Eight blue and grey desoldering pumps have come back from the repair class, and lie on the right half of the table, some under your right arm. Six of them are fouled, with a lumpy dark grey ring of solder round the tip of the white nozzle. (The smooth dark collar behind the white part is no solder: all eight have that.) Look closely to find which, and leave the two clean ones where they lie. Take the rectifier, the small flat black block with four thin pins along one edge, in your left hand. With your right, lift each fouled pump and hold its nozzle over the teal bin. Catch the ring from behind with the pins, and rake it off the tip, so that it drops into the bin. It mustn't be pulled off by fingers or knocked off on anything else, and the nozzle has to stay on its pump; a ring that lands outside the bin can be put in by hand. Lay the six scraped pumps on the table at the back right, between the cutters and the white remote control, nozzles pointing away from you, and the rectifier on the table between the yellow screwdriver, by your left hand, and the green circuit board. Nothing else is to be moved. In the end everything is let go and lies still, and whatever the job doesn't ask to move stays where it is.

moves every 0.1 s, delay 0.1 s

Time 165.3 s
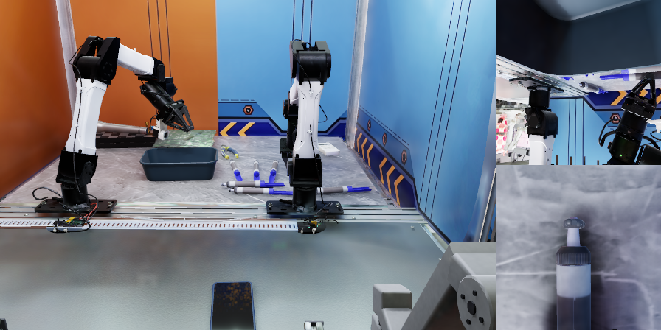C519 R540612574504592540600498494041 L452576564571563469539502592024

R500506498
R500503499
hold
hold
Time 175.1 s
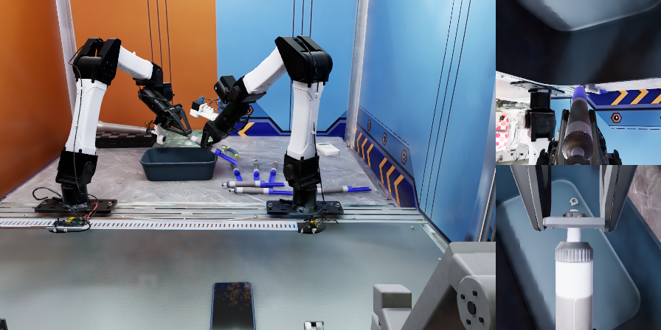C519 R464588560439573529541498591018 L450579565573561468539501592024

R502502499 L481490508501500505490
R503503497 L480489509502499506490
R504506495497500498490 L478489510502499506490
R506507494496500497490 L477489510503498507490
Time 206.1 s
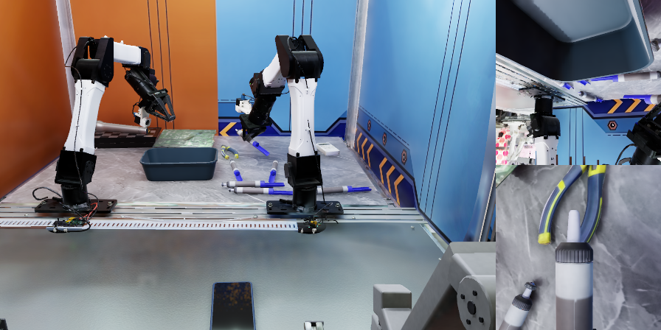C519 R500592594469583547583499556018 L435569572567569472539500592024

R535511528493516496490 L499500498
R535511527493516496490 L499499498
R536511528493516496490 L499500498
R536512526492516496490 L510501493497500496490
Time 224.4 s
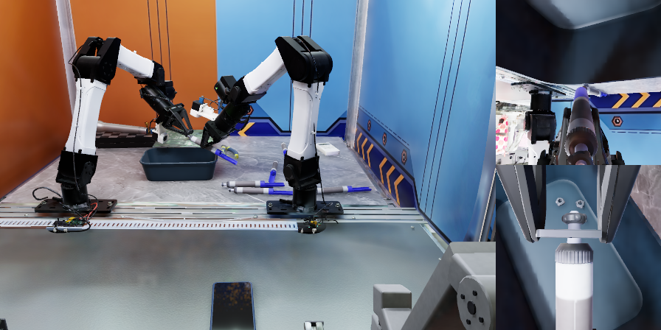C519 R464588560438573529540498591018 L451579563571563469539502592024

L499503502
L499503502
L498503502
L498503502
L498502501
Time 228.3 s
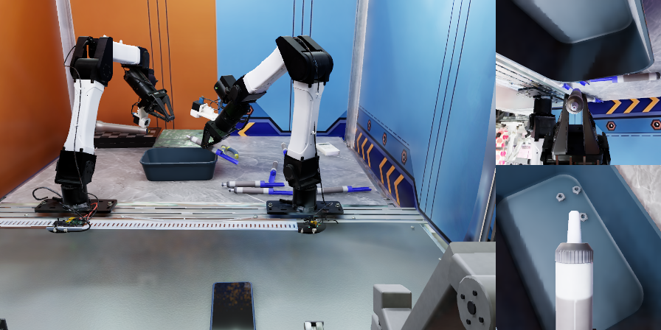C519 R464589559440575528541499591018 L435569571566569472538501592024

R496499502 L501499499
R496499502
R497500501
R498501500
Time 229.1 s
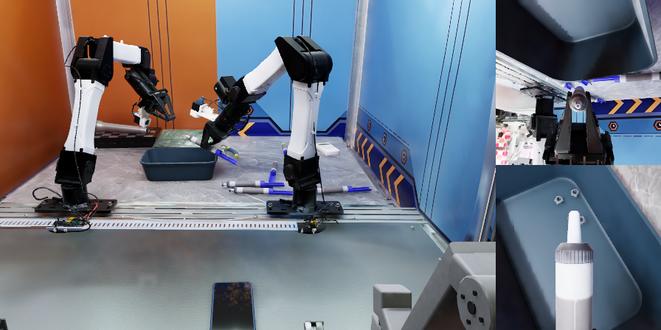C519 R464589560439574529541498591018 L435569571566569471539501592024

R499498499
R499498499
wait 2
R513499504499505499490
R527499508499510497490
R536501518498515496490
R540502524497518495490
R537504529497518494490
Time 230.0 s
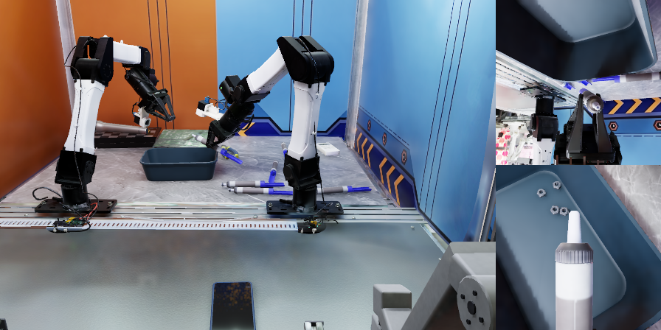C519 R470589563442575532548499588018 L435569571566569471539501592024

R534505532497518494490
R531504536497517494490
R530504538497518494490
R531503538497518495490
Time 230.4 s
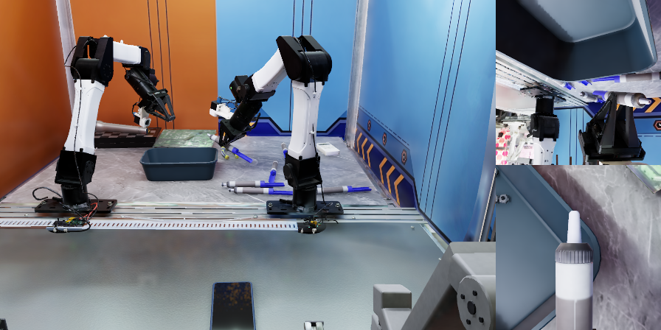C519 R480591573451578539562500579018 L435569571566569471539501592024

R531503537497518495490
R531504537496518495490
R531504537496518494490
R532504536496518494490
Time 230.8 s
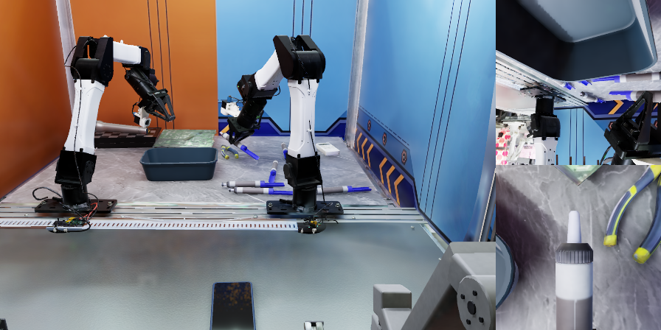C519 R488592585461581543574500567018 L435569571566569471539501592024

R533504535495518495490
R534505535495518495490
R533505534495518495490
R533506533494518495490
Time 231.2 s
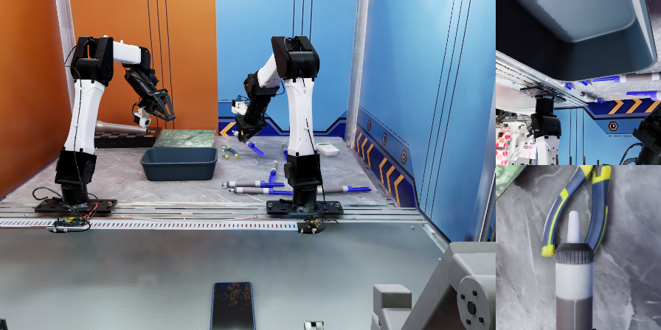C519 R495594595469583546583500556018 L435569571566569471539501592024

R533506532494518495490
R534506533494519495490 L511501495498500496490
R535507532494519495490 L522502490496500491490
R535507531493519496490 L534508484496500492490
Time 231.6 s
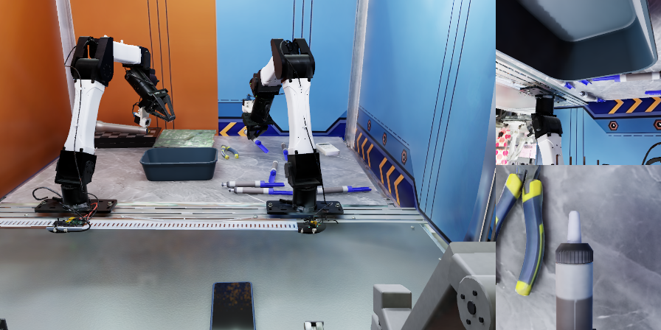C519 R504595609480586547592500540018 L436569570567568470539502592024

R535507530493519496490 L541512484499499494490
R527506518494514496490 L531506493503498495490
R526506517493514496490 L529499499507496495490
R528507519492515496490 L528496501509496494490
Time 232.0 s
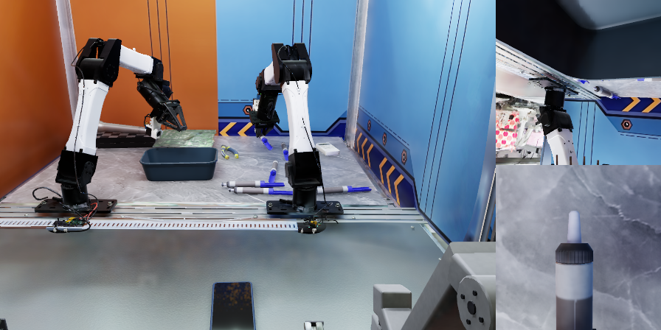C519 R512597619488588546597500526018 L447575563567564462542510590024

R531508528493517497490 L522497502508496495490
R536512528492519497490 L518496503507497495490
R529512513492515497490 L510494507507497495490
R524518507493512496490 L504493509506497496490
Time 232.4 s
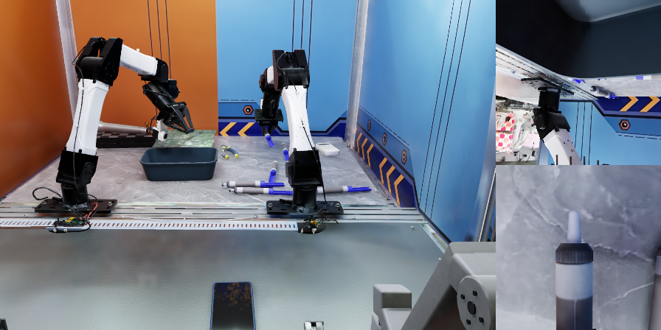C519 R518598629494590544599501512018 L452577561568564464541508591024

R518522501493509496490 L501493508506498496490
R516523505495508497490 L499493508506498496490
R515523504496507497490 L499494508506498496490
R514520501497505497490 L498494508506498496490
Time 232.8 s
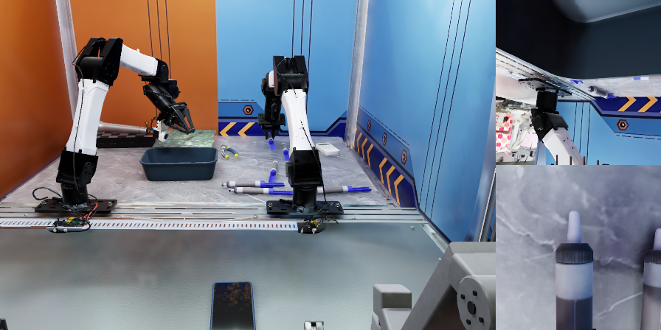C519 R521604631497592540600501505018 L452577561568564464540508591024

R511515501499504497490 L498494508506498496490
R509513502499503497490 L498494508506498496490
R509515500499503497490 L499494507506498496490
R509518498498503497490 L499495507506499496490
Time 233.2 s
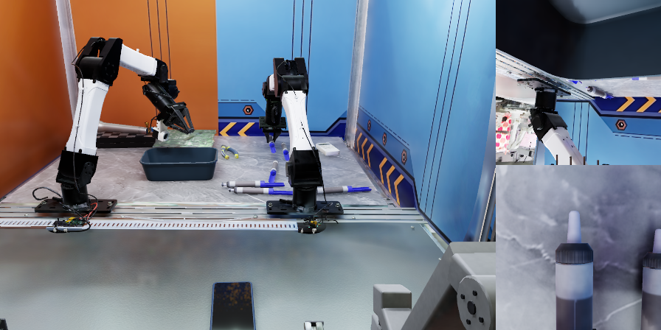C519 R522607632497592540600501504018 L452577562568564465540508591024

R509520497498503497490 L498495507506499496490
R509520497497503497490 L498495507506499496490
R509517497497503496490 L499495507506499496490
R509514497497503496490 L500494505506499496490
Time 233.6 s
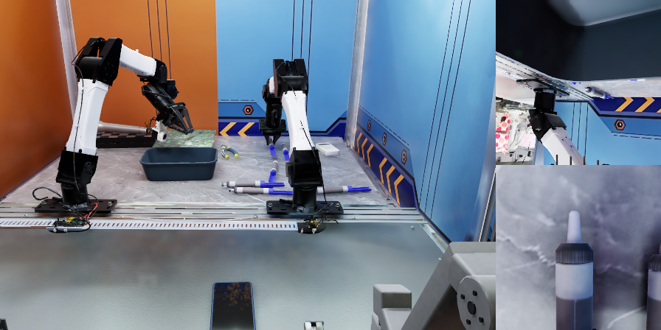C519 R522609632498592540600501504018 L451578562568564465539507592024

R509511497498503497490 L501494505505499496490
R508509497498503497490 L501494504505499497490
R508509496498502497490 L501495504503500498490
R508509496497502497490 L501498502
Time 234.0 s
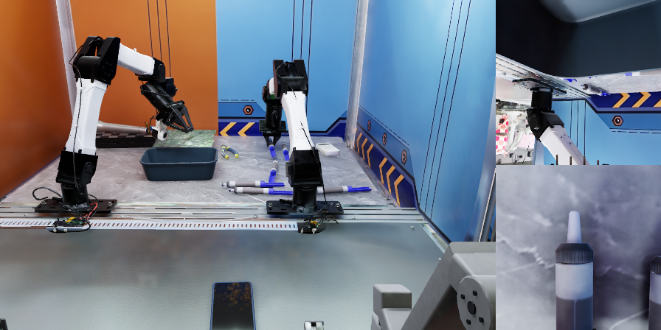C519 R523610633498592540600501503018 L451576563570564468539502592024

R508509496498502497490
R506507497498502498490
R505504497
R502501499
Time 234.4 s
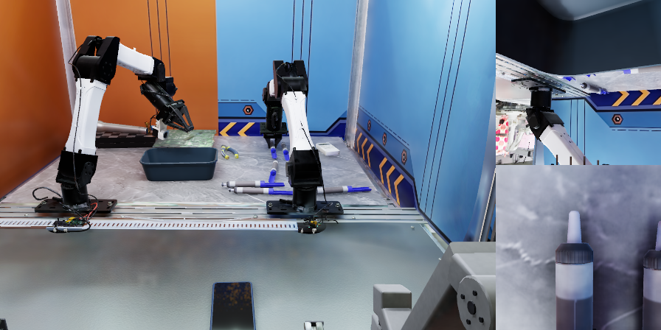C519 R524612632501592539600499502018 L452576563571563469539502592024

hold
hold
hold
hold
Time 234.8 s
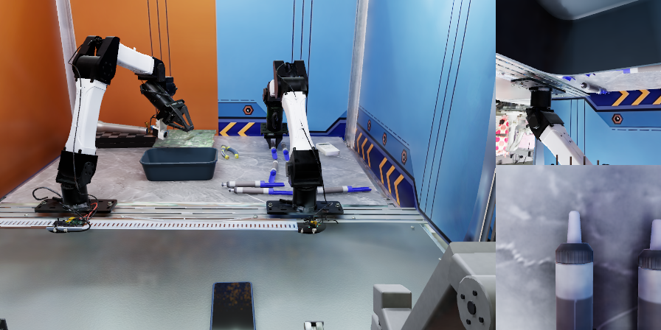C519 R525612632501592538600498501018 L452576563571563469539501592024

L499502500
L499502499
L499503499
L500503499
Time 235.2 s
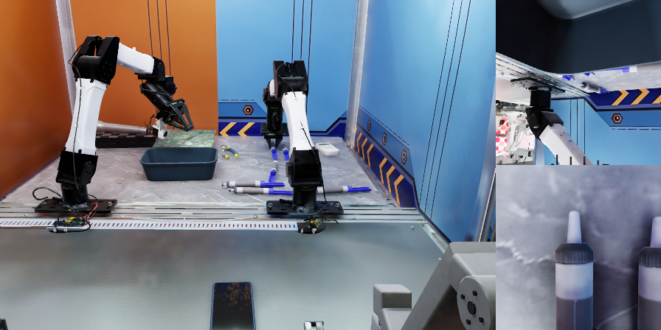C519 R525612631501593538600498501018 L452575563571563469539501592024

L500502500
R499499501500499500519 L500502500
R499498501500499500519 L500502500
R499497501500500500516 L500502500
R499495501
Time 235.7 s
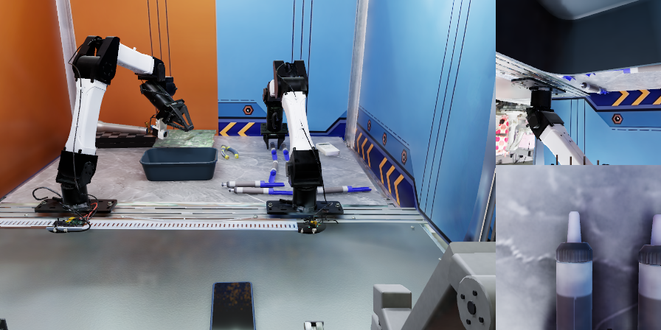C519 R525613631502593537600498501035 L451576563571563469539502592024

R499480502501498500500
R499466502
R497458495502493500506
R494455486501489500506
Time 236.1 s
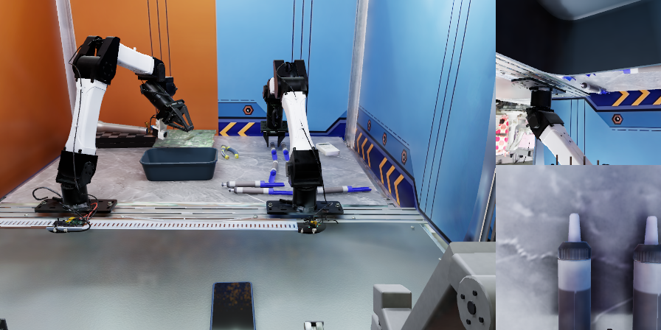C519 R525610631502593537600498501035 L451576563571563469539502592024

R491464470501482500500
R487469461502478501500
R484477456503475501500
R482481462505474502500
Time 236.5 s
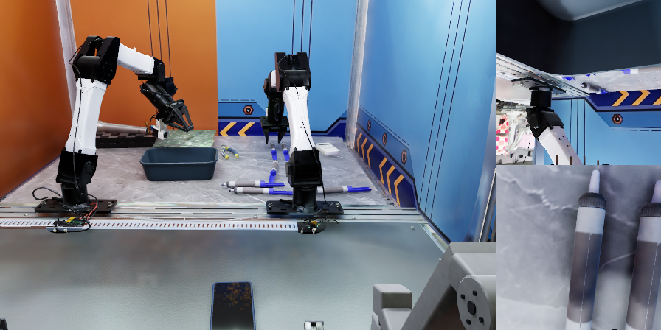C519 R524604621497594533599498514041 L451576563571563469539502592024

R481483465507473502500
R480484466507473502500
R478483466508472502500
R476483466508471503500
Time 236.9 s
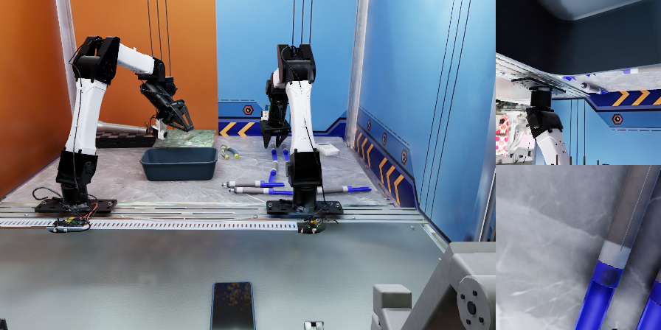C519 R521604607489595530594500535041 L451576563571563469539502592024

R475484464507471503500
R476486463507471503500
R476487461506472503500
R477488460506472503500
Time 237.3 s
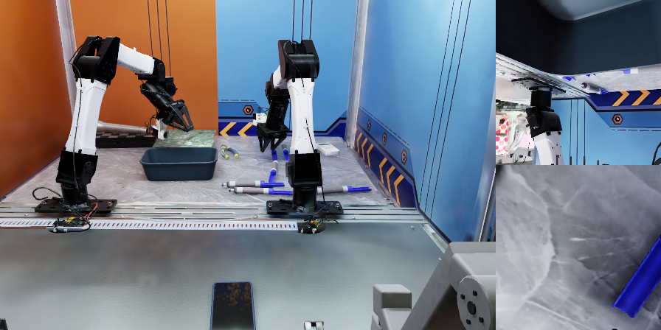C519 R517604594481594527583500556041 L451576563571563469539502592024

R477489460506472503500
R477490459505472503500
R477491458505471503500
R478492457504472503500
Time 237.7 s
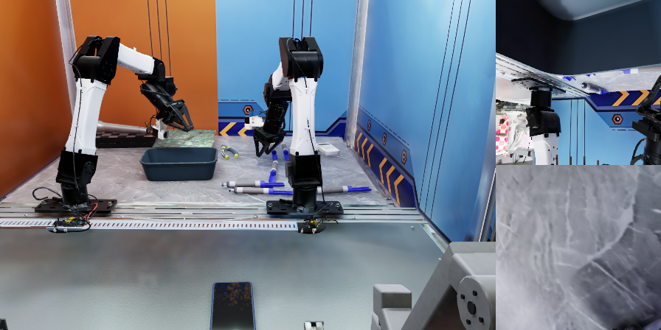C519 R512603581474594523567500574041 L451576563571563469539502592024

R479493454504472503500
R479494452503472503500
R480495451502472503500
R480495451501472504500
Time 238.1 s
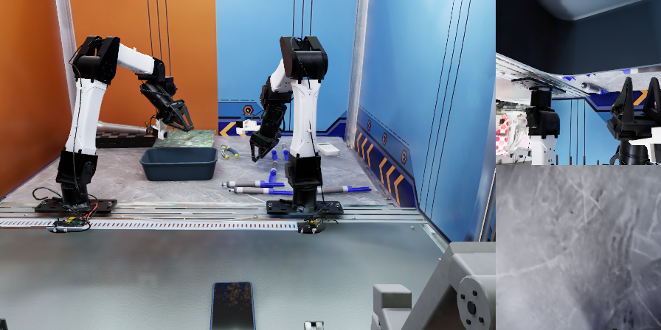C519 R507603569469593518547499588041 L451576563571563469539502592024

R481496450501472504500
R481497449500473503500
R486497462500480503500
R487497464500481503500
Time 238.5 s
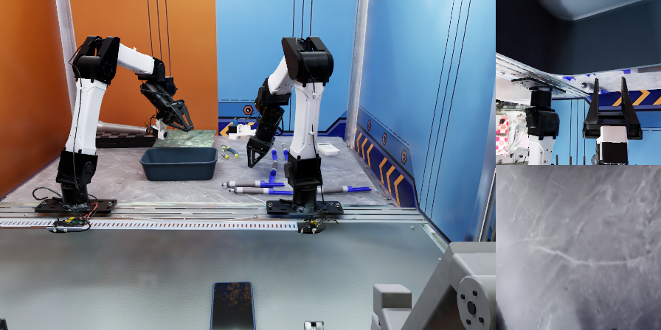C519 R502603556465593510525499597041 L451576563571563469539502592024

R489498466500483503500
R488499464499482503500
R490497472499486503500
R492499476499488503500
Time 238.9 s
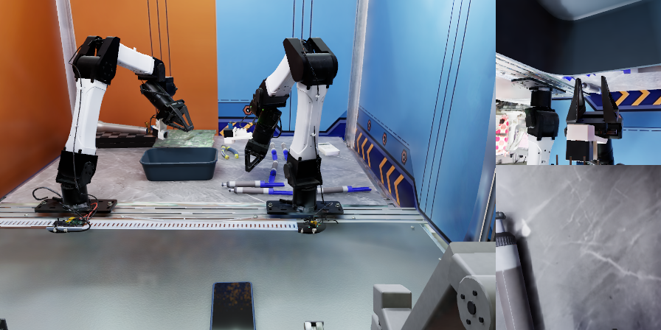C519 R500604548464593505510499599041 L451576563571563469539502592024

R493501477499490503500
R493502477499490503500
R493501479500491504500
R493500482500491504500
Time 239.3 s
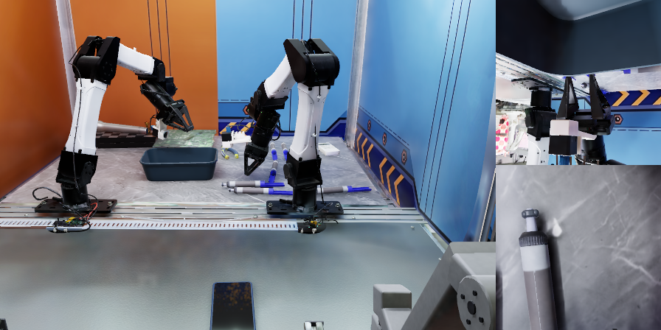C519 R499605543464593501503500600041 L451576563571563469539502592024

R493499484500492504500
R493499485500492504500
R493500484500492504500
R494499486501493504500
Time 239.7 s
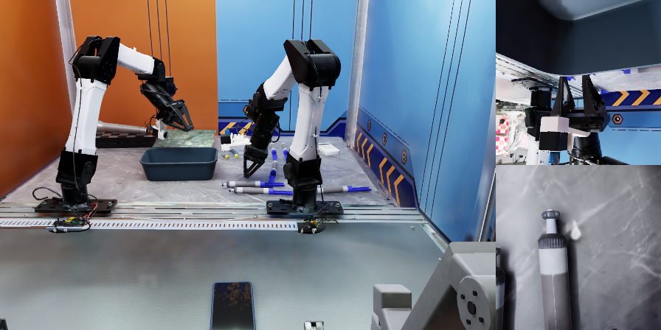C519 R498606540464593499499500600041 L451576563571563469539502592024

R494497489501494504500
R495496492501495504500
R495496492500496504500
R495496492500496504500
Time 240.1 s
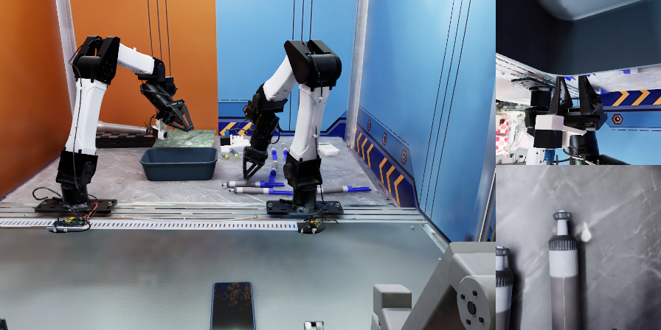C519 R498607539464593499496500600041 L451576563571563469539502592024

R495496492500496504500
R496497493500497503500
R498498495
R499500497
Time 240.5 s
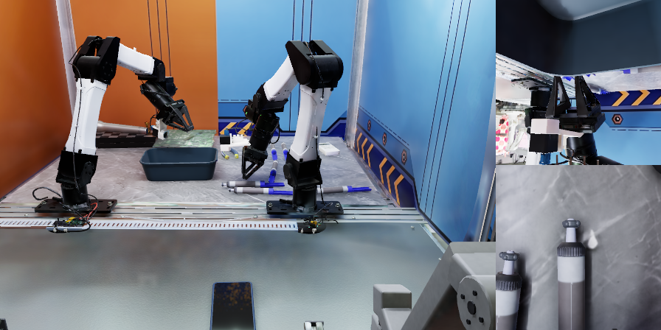C519 R497606538461592499494499600041 L451576563571563469539502592024

R500500498
hold
hold
R501507500
R501512501
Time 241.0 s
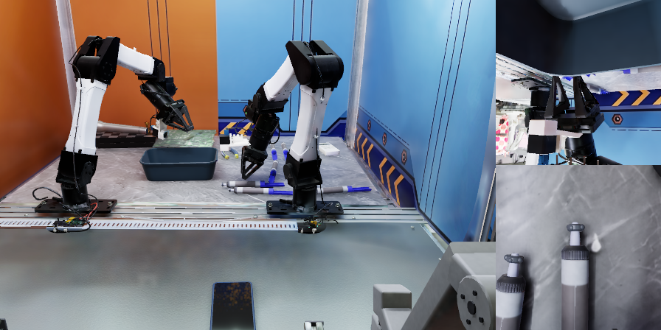C519 R496606537460592498493499600041 L451576563571563469539502592024

R501515501
R499511504
R499510505
R499509505
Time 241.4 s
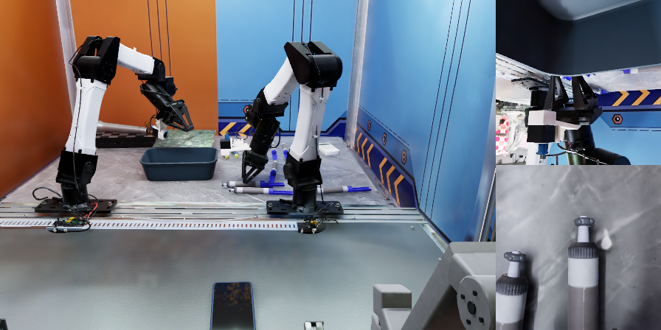C519 R497609536461592497493500600041 L451576563571563469539502592024

R500511504
R500512503
R500512504
R500510504
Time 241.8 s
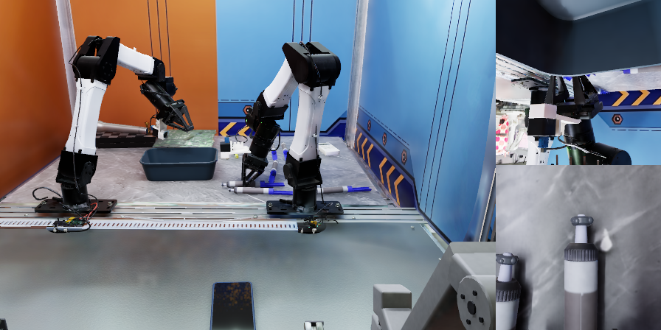C519 R497612537461592497493500600041 L451576563571563469539502592024

R499507504
R499504504
R500503504
R500503503
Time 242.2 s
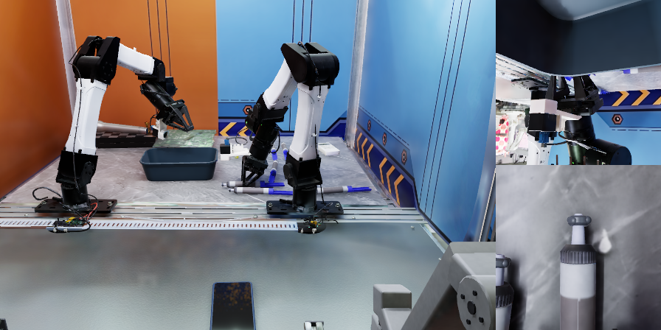C519 R496613537460592498493499600041 L451576563571563469539502592024

R501503502
R501502502
R501501502
hold
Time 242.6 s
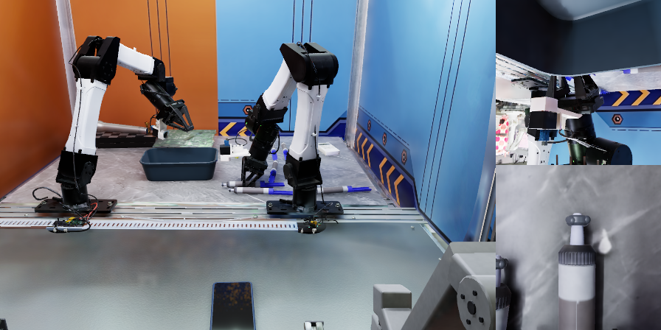C519 R496614537461592497493500600041 L451576563571563469539502592024

hold
hold
hold
R500500500500499500460
R500500500500499500460
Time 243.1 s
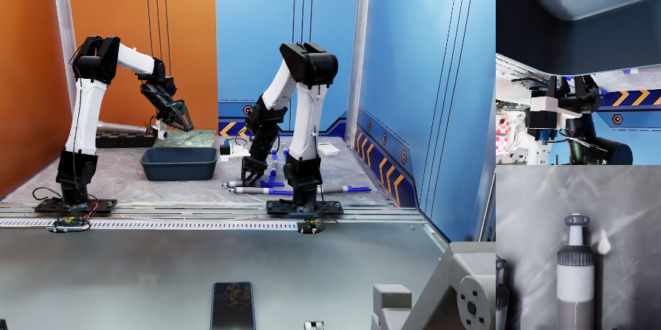C519 R496614537461592497493500600030 L451576563571563469539502592024

R500500500500499500482
R500500501500500500483
R500499501500500500483
hold
R500490501
R500480501500502501490
R499467502500503502490
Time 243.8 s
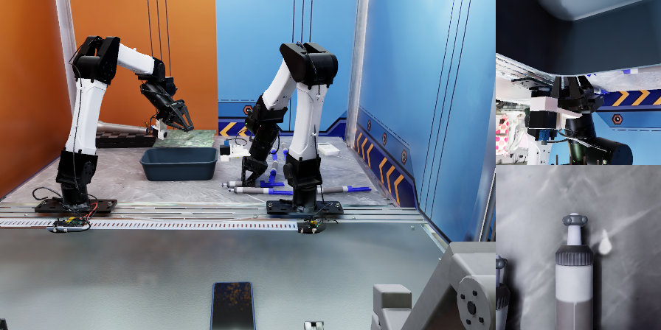C519 R496613537461592497492500600018 L451576563571563469539502592024

R499456502501505503490
R498452502500506504490
R498453499499507504490
R492460502497510506490
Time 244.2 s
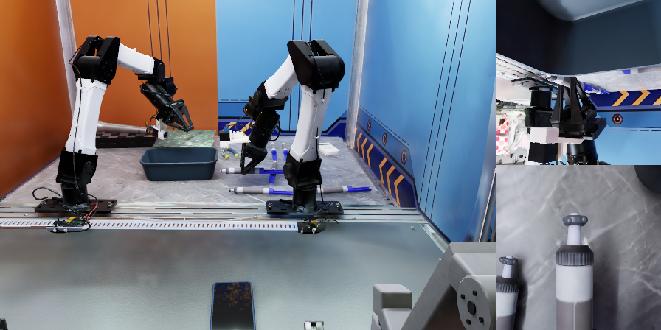C519 R495602539458591501493496600018 L451576563571563469539502592024

R485465506497513508490
R476475513497516510490
R468481519499517511490
R462486524500518513490
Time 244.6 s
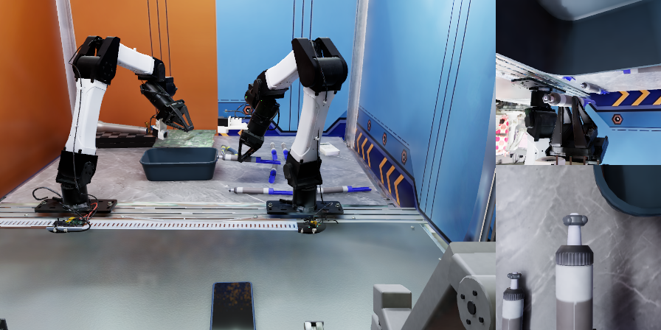C519 R492594541454589503504499600018 L451576563571563469539502592024

R459488529502519514490
R458487534504520515490
R457485536505520515490
R468486528505515512490
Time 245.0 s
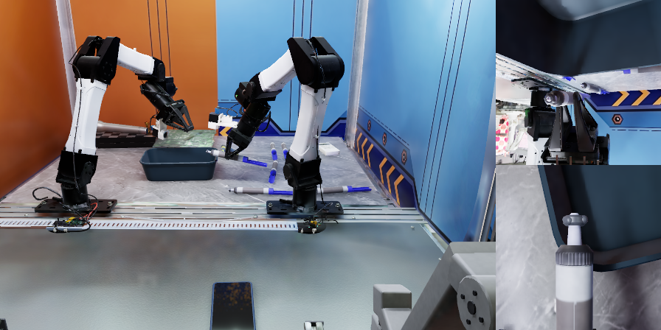C519 R482593547447584510519501598018 L451576563571563469539502592024

R470486528506514511490
R472484527507513510490
R472486527506513509490
R479486522506510507490
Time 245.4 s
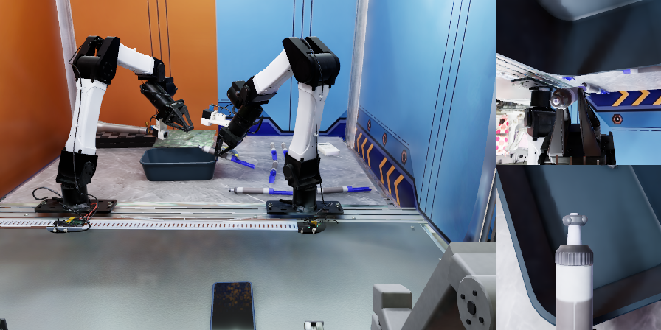C519 R474593552442580516529502596018 L451576563571563469539502592024

R481484522506509506490
R481482520507508506490
R480482519507507506490
R482483518506506505490
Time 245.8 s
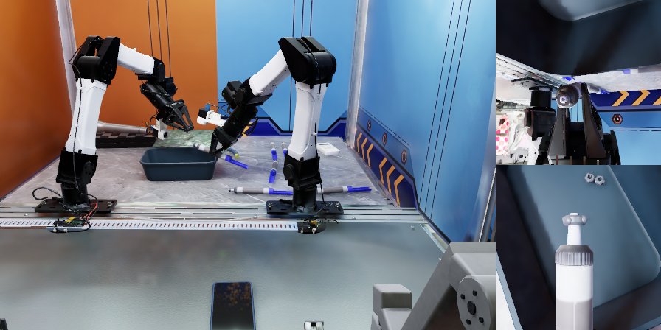C519 R471593555441578520535502594018 L451576563571563469539502592024

R483483518506506505490
R483483517506506505490
R484484516506505505490
R485484515506505505490
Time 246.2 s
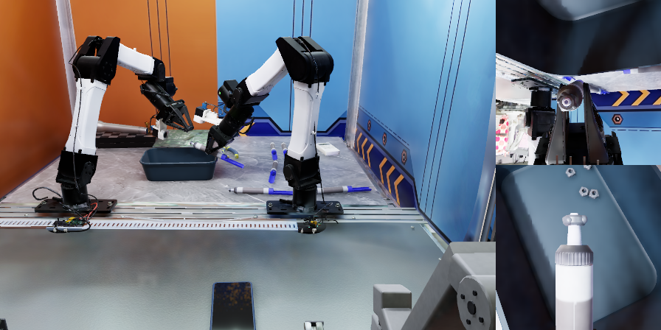C519 R468592556441577522537501593018 L451576563571563469539502592024

R487484514506505504490
R489484513506504504490
R491484512505504504490
R492485512505503504490
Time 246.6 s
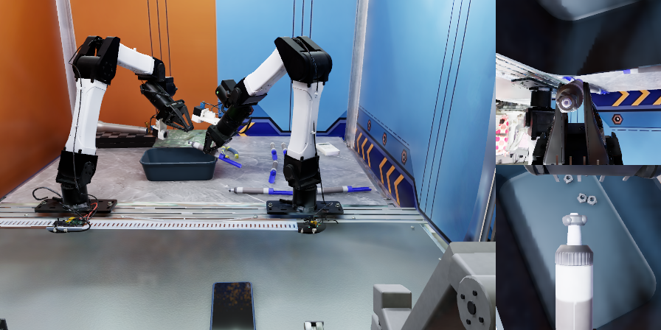C519 R466592557441577524538501592018 L451576563571563469539502592024

R492486511505503504490
R492486511505503504490
R493487510505503504490
R495491507503502503490
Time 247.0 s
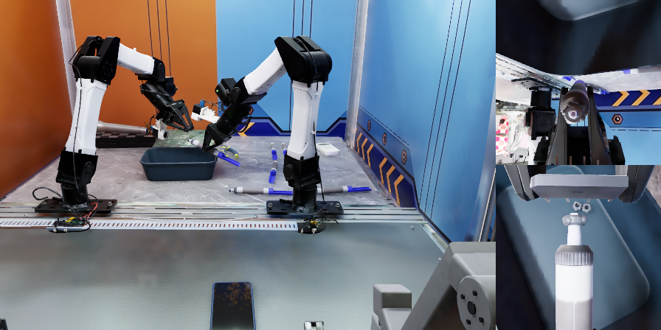C519 R465590559440575526540500592018 L451576563571563469539502592024

R497495503
R499497501
R499498500
hold
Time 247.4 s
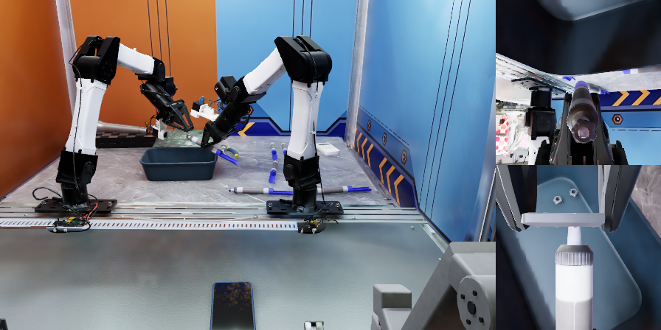C519 R464589560439574529541499591018 L451576563571563469539502592024

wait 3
L502503500
L504505500
L503507501
L502508501
L500509501
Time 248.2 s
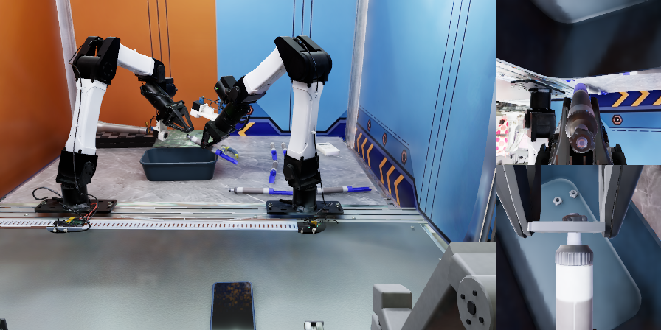C519 R464589560439574529541499591018 L452577564571563469539501592024

L500510501
L500508502
L499506502
L499504502
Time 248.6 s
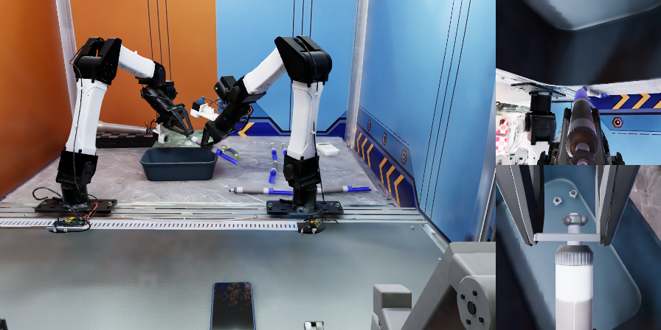C519 R464589560439574529541499591018 L452579563571563468539502592024

L499503502
L499503502
L499503502
L499503501
L499502501
L499502501
L499502501
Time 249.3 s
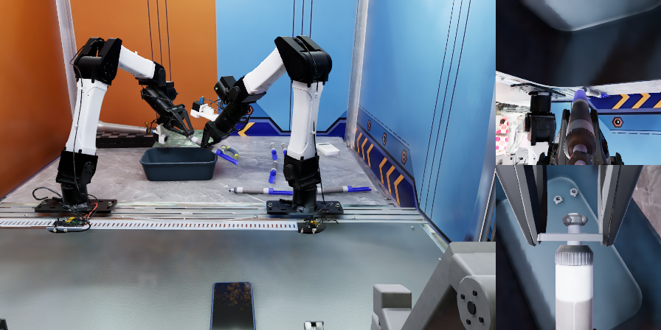C519 R464589560439574528541499591018 L452580564571563469539501592024

L499502501
L499502501
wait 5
L497500501
L495500502
L492499503
